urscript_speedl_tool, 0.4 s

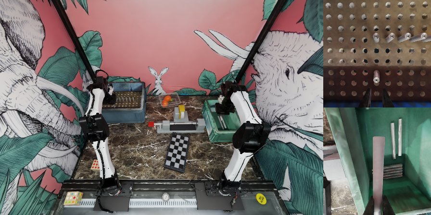R 386 685 507, 10 99 10, 99 -9 -10, 11. L -360 714 636, -2 93 38, 100 1 2, 17. Camera 879, 0 77 64, 100 0 0

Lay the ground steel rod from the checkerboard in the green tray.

speedl(in_tool([0.062, 0.103, 0.150, -0.04, -0.01, -0.11]), a=5) # right
rq_move(255) # right
speedl(in_tool([0.000, 0.000, -0.001, 0.00, 0.00, 0.00]), a=5) # left
rq_move(207) # left
